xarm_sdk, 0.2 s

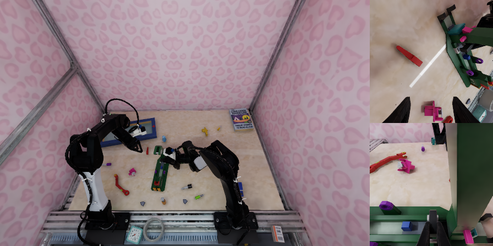R 306 54 37, 9 94 -33, 100 -10 0, 9. L 351 209 87, -21 -48 -85, -57 -65 50, 56. Camera -114 -80 884, 64 1 -77, 0 -100 -2
right.set_servo_cartesian([306.3, 54.4, 37.1, 179.4, -70.5, 85.1])
right.set_gripper_position(82)
left.set_servo_cartesian([350.9, 208.7, 87.5, 149.5, -8.2, -36.8])
left.set_gripper_position(498)

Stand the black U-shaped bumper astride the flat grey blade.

right.set_servo_cartesian([306.2, 54.3, 34.9, 180.1, -70.1, 84.6])
right.set_gripper_position(0)
left.set_servo_cartesian([351.0, 208.7, 87.7, 149.4, -8.4, -36.9])
left.set_gripper_position(496)
